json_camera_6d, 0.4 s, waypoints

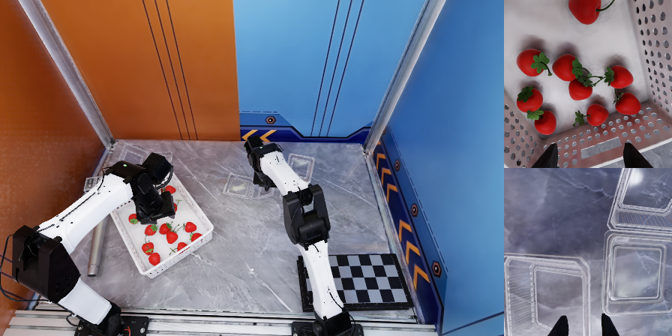R 77 58 1045, 25 37 90, 96 3 -28, 27. L -274 155 872, 8 57 82, 95 -29 11, 53. Camera 920, -1 -64 -77
{"right": {"position": [0.077, 0.058, 1.045], "rotation": [0.131, -0.930, 0.343, 0.959, 0.032, -0.280], "gripper": 0.027}, "left": {"position": [-0.274, 0.155, 0.872], "rotation": [-0.302, -0.768, 0.566, 0.950, -0.290, 0.114], "gripper": 0.053}}

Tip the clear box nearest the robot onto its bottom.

{"right": {"position": [0.078, 0.058, 1.044], "rotation": [0.135, -0.929, 0.343, 0.961, 0.039, -0.273], "gripper": 0.026}, "left": {"position": [-0.249, 0.186, 0.876], "rotation": [-0.595, -0.445, 0.669, 0.792, -0.464, 0.396], "gripper": 0.052}}
